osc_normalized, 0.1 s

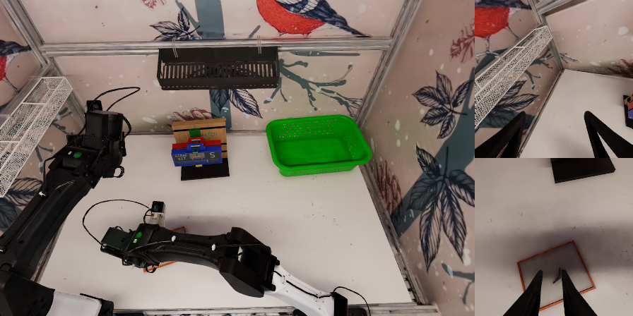R 236 177 77, 61 3 -79, -6 -100 -8, 24. L 398 330 335, 70 57 -44, 45 -82 -35, 83. Camera -116 -58 876, 63 0 -77, -2 -100 -1

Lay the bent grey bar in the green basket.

[0.002, 0.001, -0.017, 0.010, -0.004, -0.005, 0.48, 0.000, 0.000, 0.000, 0.000, 0.000, 0.000, -0.91]
